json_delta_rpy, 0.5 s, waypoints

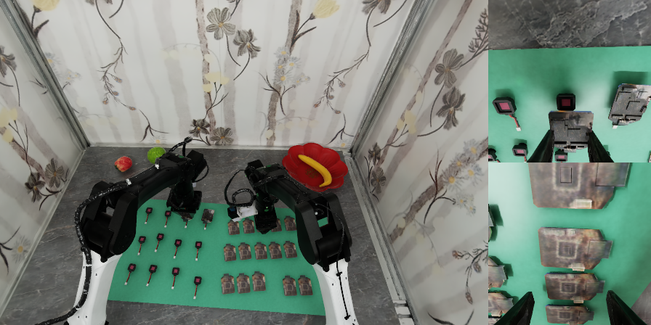R 392 -120 29, -3 -1 -100, 99 16 -3, 69. L 401 135 49, -2 0 -100, -5 -100 0, 33. Camera -99 -41 874, 67 -1 -74, 3 -100 4

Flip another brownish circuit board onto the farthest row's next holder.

{"right": {"position": {"x": 4.0, "y": 1.7, "z": -10.5}, "rotation": {"roll": 0.5, "pitch": -1.2, "yaw": 0.0}, "grip": 0.72}, "left": {"position": {"x": 9.9, "y": 1.7, "z": -11.9}, "rotation": {"roll": 0.4, "pitch": 1.4, "yaw": -0.5}, "grip": 0.23}}
